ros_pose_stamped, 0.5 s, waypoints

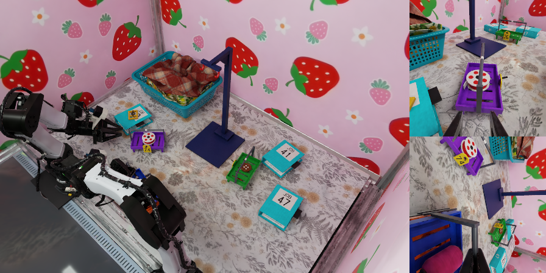R 113 29 180, 79 15 -59, 61 -19 77, 6. L 236 273 87, 68 -70 -21, -71 -70 1, 30. Camera -173 -534 1025, 49 43 -76, 65 -76 -1
right_pose: {position: {x: 0.1127, y: 0.0288, z: 0.1796}, orientation: {x: 0.666, y: 0.594, z: 0.387, w: 0.232}}
right_gripper: {position: 0.0055}
left_pose: {position: {x: 0.2356, y: 0.2731, z: 0.0866}, orientation: {x: 0.719, y: -0.299, z: 0.576, w: 0.248}}
left_gripper: {position: 0.0301}

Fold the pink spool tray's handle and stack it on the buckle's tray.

right_pose: {position: {x: 0.1169, y: 0.0253, z: 0.1837}, orientation: {x: 0.655, y: 0.587, z: 0.400, w: 0.260}}
right_gripper: {position: 0.0000}
left_pose: {position: {x: 0.2357, y: 0.2732, z: 0.0866}, orientation: {x: 0.719, y: -0.299, z: 0.577, w: 0.247}}
left_gripper: {position: 0.0299}
